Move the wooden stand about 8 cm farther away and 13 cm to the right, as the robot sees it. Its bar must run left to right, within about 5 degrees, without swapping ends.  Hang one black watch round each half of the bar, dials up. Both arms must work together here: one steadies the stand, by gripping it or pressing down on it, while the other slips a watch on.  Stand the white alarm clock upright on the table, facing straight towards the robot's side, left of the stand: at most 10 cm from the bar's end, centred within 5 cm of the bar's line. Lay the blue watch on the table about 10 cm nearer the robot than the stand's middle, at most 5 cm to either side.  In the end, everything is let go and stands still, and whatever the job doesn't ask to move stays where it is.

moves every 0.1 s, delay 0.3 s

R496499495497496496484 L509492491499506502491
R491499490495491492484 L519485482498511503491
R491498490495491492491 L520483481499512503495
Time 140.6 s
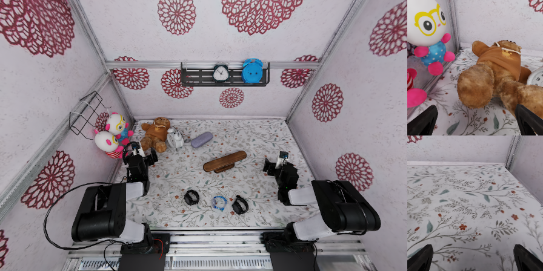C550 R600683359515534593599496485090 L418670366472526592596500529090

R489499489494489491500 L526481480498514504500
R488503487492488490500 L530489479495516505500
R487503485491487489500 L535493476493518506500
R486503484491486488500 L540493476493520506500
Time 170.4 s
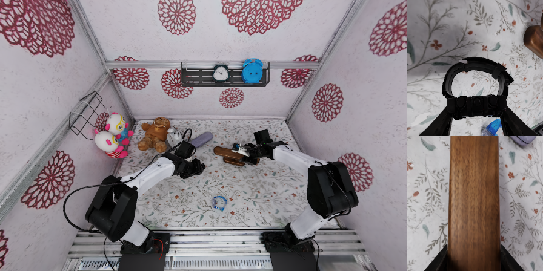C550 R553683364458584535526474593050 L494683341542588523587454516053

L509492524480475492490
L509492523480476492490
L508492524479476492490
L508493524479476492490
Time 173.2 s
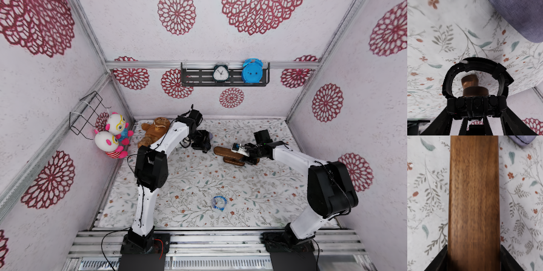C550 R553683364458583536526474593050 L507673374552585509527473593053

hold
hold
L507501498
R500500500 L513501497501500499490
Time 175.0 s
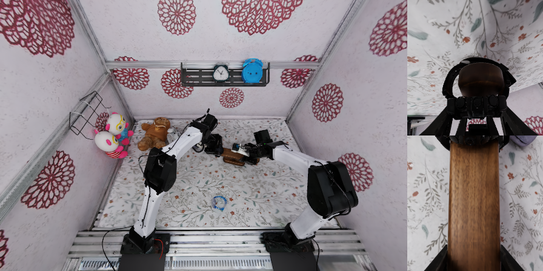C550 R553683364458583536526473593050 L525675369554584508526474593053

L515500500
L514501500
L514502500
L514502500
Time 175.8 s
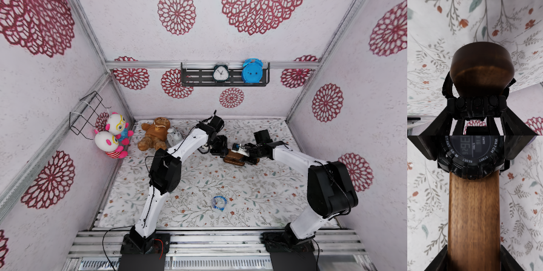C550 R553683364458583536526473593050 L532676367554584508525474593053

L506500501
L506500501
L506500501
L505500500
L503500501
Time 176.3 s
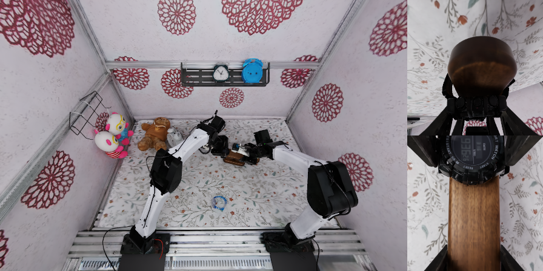C550 R553683364458583536526473593050 L533676367554584509525474593053

hold
hold
hold
hold
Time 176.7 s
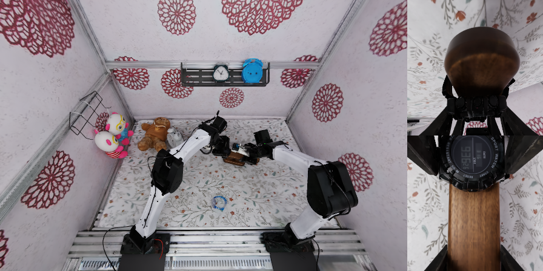C550 R553683364458583536526474593050 L535676367553584510526473593053

hold
L500499501500500500522
L500498501500500500522
L495485498500500500516
L489473493
R500490500 L485471491502504501500
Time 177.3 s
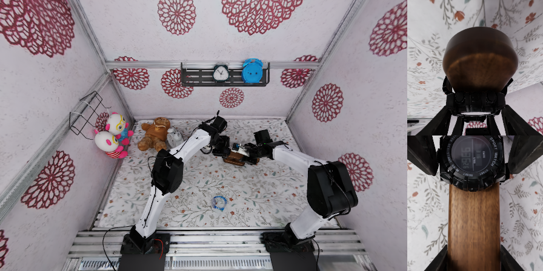C550 R553683364458583536526474593050 L535676368554584510525473593066

R500481500 L483470489504508501500
R507478505500496500490 L481472490509515500500
R514476511502491500490 L478475491513520500500
R522477523505486501490 L476481490514522500500
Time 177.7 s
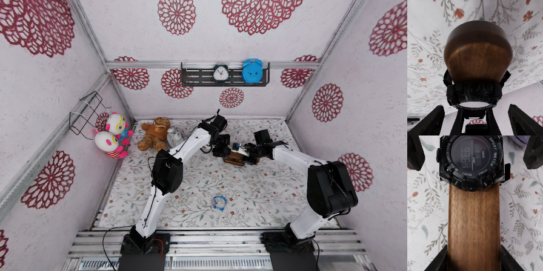C550 R553683364458584535526474593050 L534674367553584509527473593074

R528477531507481501490 L478486489513523500500
R524477531509481502490 L484487491512521499500
R522478528509480502490 L485486491513522498500
R521479524509479503490 L483486489515524498500
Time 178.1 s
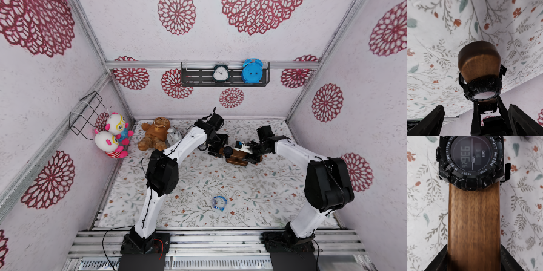C550 R559682366458587527522481596051 L529671365552585509541466584074

R513483518509482503490 L481485487516526498500
R507487512509486503490 L481484488517528497500
R500490506509490503490 L482484487518528497500
R497494506508492503490 L482486485517529497500
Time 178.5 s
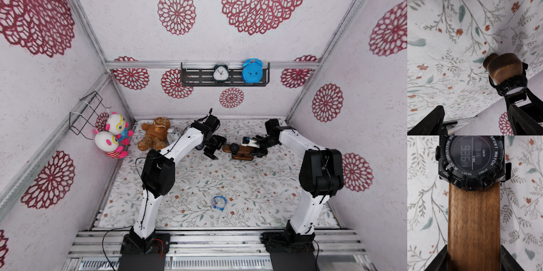C550 R568683374454587520509482598051 L525672363552585506557459571074

R496498506507494503490 L484488483517529498500
R496503505506495503490 L485487482518529497500
R496503505506496503490 L486488480518529497500
R495503505506496503490 L487488479517529497500
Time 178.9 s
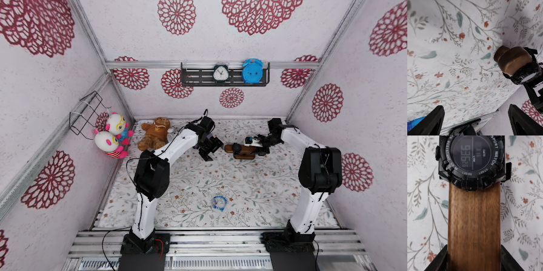C550 R570683376453586520502479598050 L520672359554584504572452549074

R496502505505497502490 L489488480518529497500
R497502506505497501490 L490490479518529497500
R497503506505497501490 L491492477517528498500
R497502506505497501490 L493491476517528498500
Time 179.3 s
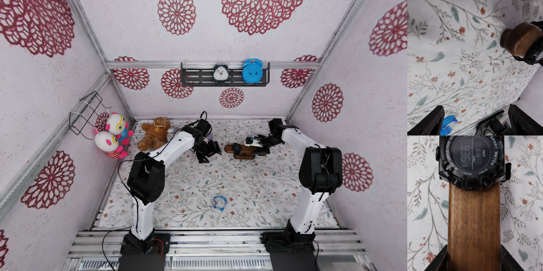C550 R570683376451585520502478598050 L516673354554584501582447523074

R498502505505497501490 L495491475518529497500
R498502505504498500490 L496493474518529497500
R499502504503498500490 L498494472518529497500
R500502503 L500494472518529498500
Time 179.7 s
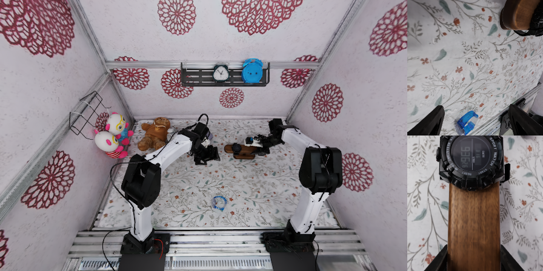C550 R570683376450584521502477597050 L513674349553585499585447495074

R500502501 L500495472518529498500
L499496473518529498500
L498497473518528498500
L497499473518528499500
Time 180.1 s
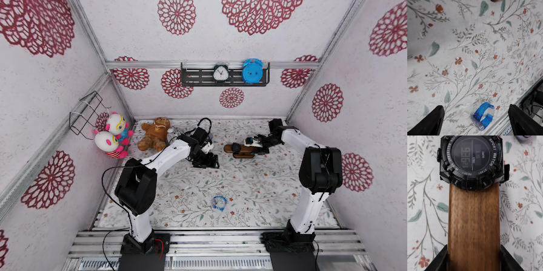C550 R569683377449583522500474597050 L512675341553585497580450467074

L497499473519528499500
L496500473519528499500
R501502499 L495501473519528499500
R501502499 L495502473519528499500
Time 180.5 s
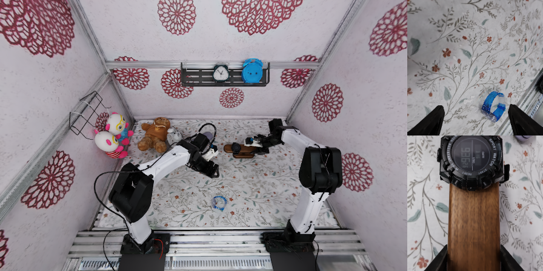C550 R569683377448583523500473596050 L512677333551586495568456442074

L494503473519527499500
L494503472519527498500
L493504472519527498500
L493504472519527498500
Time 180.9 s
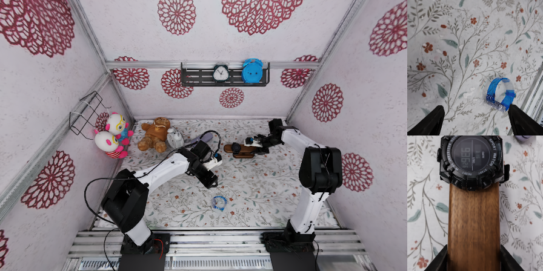C550 R569683377448583523500473596050 L511679325549587494551466421074

L494504474518526498500
L494504477516523498500
L495502481514519498500
L496500488511514498500
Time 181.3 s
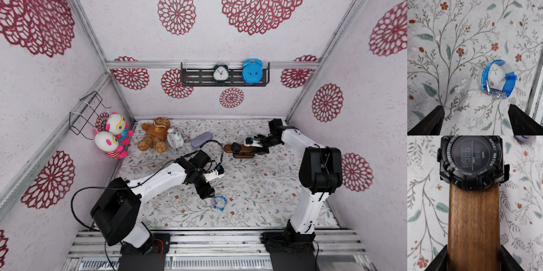C550 R569683377448583523500473596050 L509683315548588495529479407074

L496500489509512498500
L496500490508510498500
L495501488507510498500
L496500488507510498500
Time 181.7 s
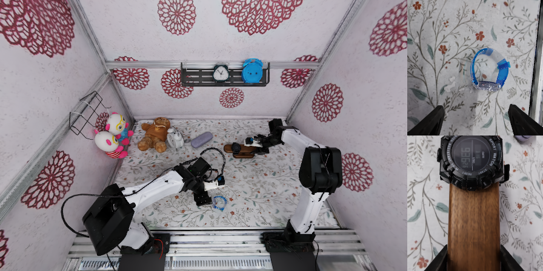C550 R569683377448583523500473596050 L508684310547588496514488402074

L496500489507509498500
L496500488507509498500
L496500490506508498500
L497498493504506498500
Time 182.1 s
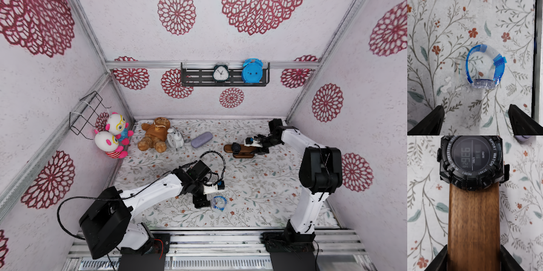C550 R569683377448583523500473596050 L507686308546589498506494400074

L498497496503504498500
L497497496502503498500
L497497496502503498500
L497498495502503498500
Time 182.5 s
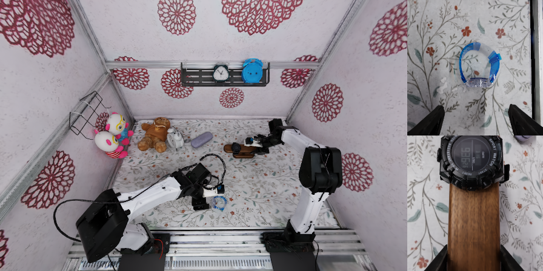C550 R569683377448583523500473596050 L507686306546589498501498400074

L498498496501502498500
L499499497
hold
hold
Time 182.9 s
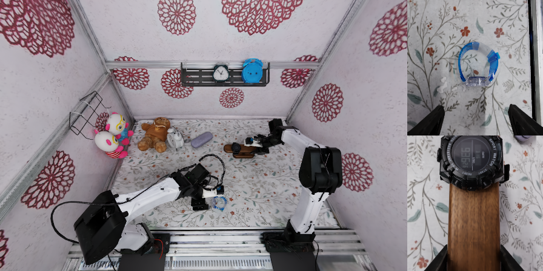C550 R569683377448583523500473596050 L506686306547588499499499400074

hold
hold
hold
R500499499500500499530 L506509499500500500488
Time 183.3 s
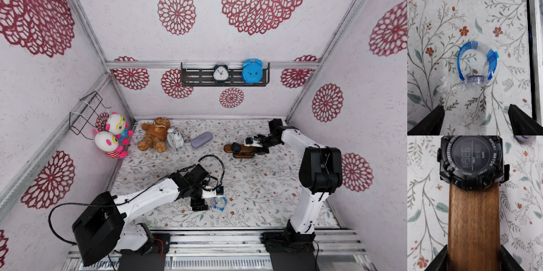C550 R569683377448583523500473596050 L506686305547588499498500400074

R500498499500500499530 L511518498500500500488
R503483496500500500522 L514524498500500500493
R506460495502500502500 L514528500
R508447491503500503500 L514526504
R510435490504500503500 L515524505501497500500
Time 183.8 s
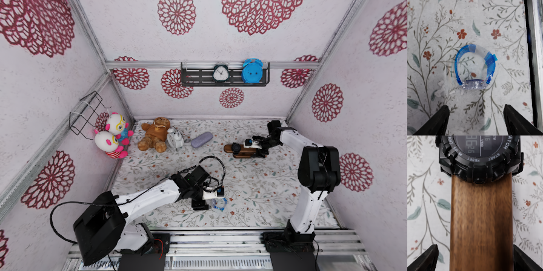C550 R570687376451585521499476597079 L508688304549587499496500400063

R506429490505501504500 L511518505501497500500
R500426491505502506500 L506512505501496501500
R481436492503503508500 L502506506501496501500
R466447492501505511500 L500505505501497502500
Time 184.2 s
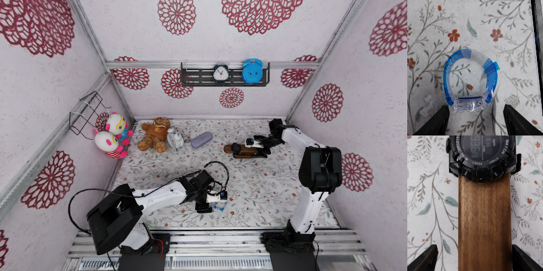C550 R572682374452586518499479598080 L512695303549587497495499400063

R456454494499507513500 L499506504500497503500
R448455496500508515500 L498507503500497503500
R448453499501509517500 L498506503500497503500
R450451502502510518500 L499503502
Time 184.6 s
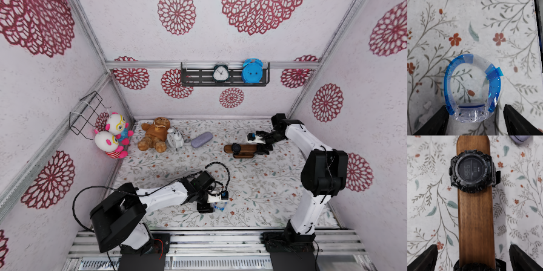C550 R569674373452586518502480598080 L513696304550586498495500400063

R450451503502511518500
R449453503502511518500
R448453503502511518500
R448454504503512519500
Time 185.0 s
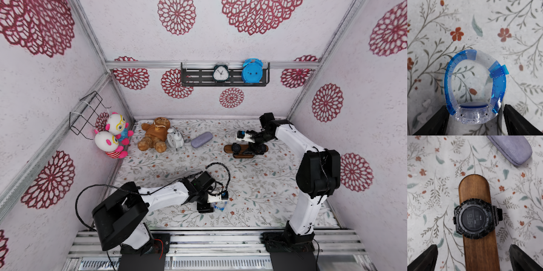C550 R554672373446583517511487599080 L513697304548588499498500400063

R449453506504512519500
R449454507504512519500
R449454510505512519500
R450457512505513519500
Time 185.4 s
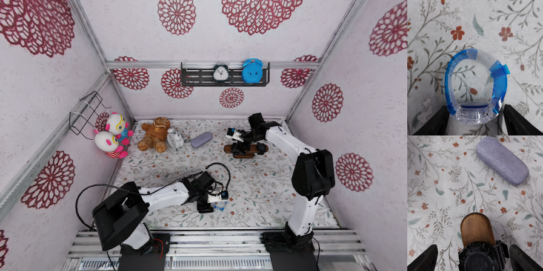C550 R539671373442579519522492597080 L512698304548588499498500400063

R451461513504514519500
R452465514504515518500
R452470515504515518500
R453475516503515517500
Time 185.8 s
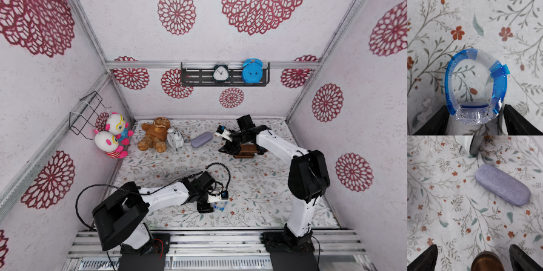C550 R523669373436573525533497595080 L512698304548588499498500400063

R453478516502515517500
R453476517503515517500
R453473517504516517500
R452469518504516517500
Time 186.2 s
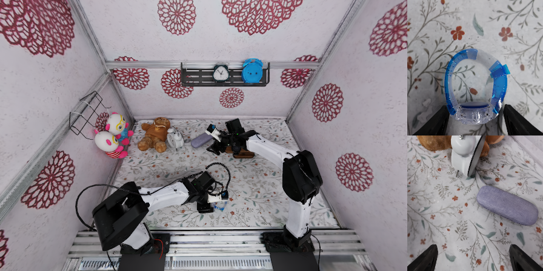C550 R508669375433567532545501589080 L512698304548588499498500400063

R452465519505516518500
R455460521506515518500
R465457519507513516500
R471456518507511515500
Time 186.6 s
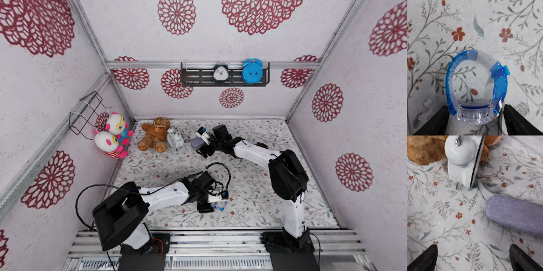C550 R495676375434564539556508582080 L513697305548588500498500400063

R475457517507510514500
R477457516507508514500
R478459514506507513500
R481459512506505512500
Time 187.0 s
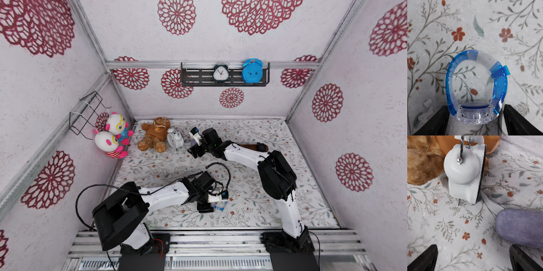C550 R485677377435561546565512575080 L513697305548588500498500400063

R482457512506504512500
R483457511507504512500
R483457510507503512500
R482458510507503511500
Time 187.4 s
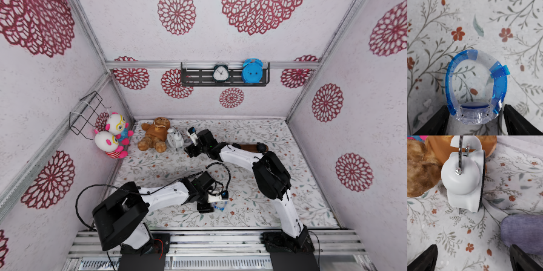C550 R480678378437559550569514571080 L513697305548588499498500400063

R484458510507502511500
R487457510507501510500
R491457509506501510500
R491456509507500510500
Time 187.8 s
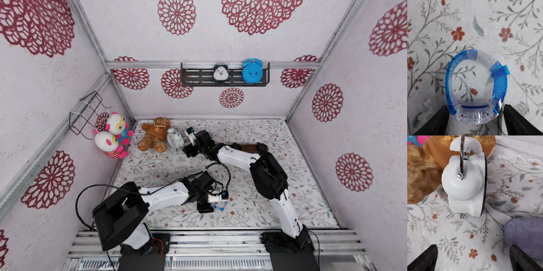C550 R477679379438558553572515568080 L513697305548588499498500400063

R491457508507500510500
R492457508507499509500
R492460507506499509500
R495467504505499507500
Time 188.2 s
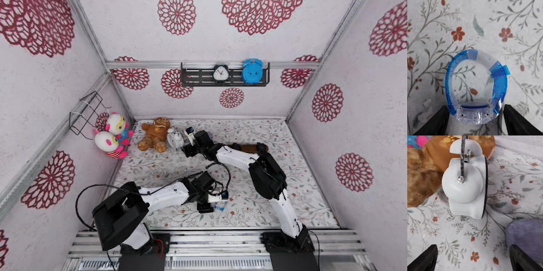C550 R477678379438557553572516567080 L513697305548588499498500400063

R498477501503499504500
R500483499502499503500
R500485499
R500488499
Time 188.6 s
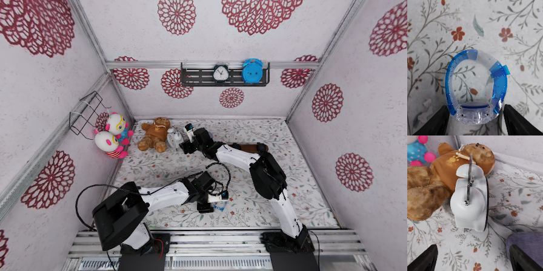C550 R474672381435551556572517568080 L513697305548588499498500400063

R500493499
hold
R501505499
R501505499
